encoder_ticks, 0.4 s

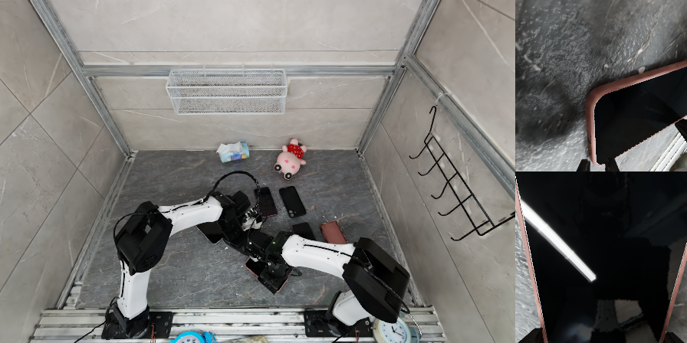R joints 54 86 45 -50 0 3, 133 -125 24, -1 -1 -100, 77 -64 0, 71. L joints -44 117 81 -53 33 -3, 215 -21 39, -37 -40 -84, -55 -64 54, 12. Camera -117 -57 888, 64 -1 -77, -1 -100 0
2663,3032,2563,1479,2049,2083,71,1553,3382,2975,1443,2421,2019,12

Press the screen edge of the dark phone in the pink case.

2665,3059,2521,1515,2063,2090,71,1554,3386,2971,1448,2421,2019,11
